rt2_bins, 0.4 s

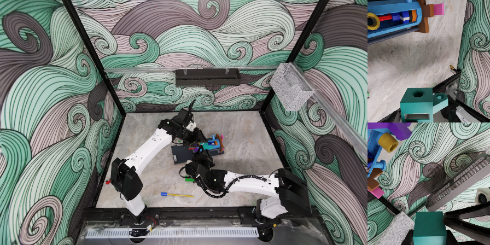R 273 -27 222, 98 -10 -17, 19 68 71, 30. L 293 -19 247, 7 -69 -72, 3 -72 69, 51. Camera -114 61 905, 64 1 -77, -1 -100 -2

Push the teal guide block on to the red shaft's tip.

0 128 128 128 128 128 128 255 128 128 128 127 129 129 118
